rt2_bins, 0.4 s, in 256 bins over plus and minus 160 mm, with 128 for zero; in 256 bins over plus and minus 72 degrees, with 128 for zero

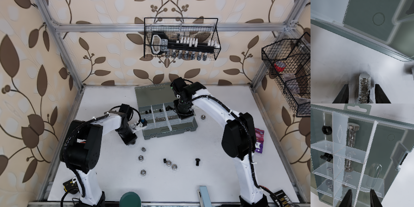R 429 -57 114, 23 9 -97, -90 -36 -25, 24. L 335 196 21, 10 -17 -98, -82 -57 1, 36. Camera -132 54 889, 63 2 -77, 1 -100 -1

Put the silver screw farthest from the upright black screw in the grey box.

0 44 98 109 112 134 175 193 128 128 128 128 128 128 156
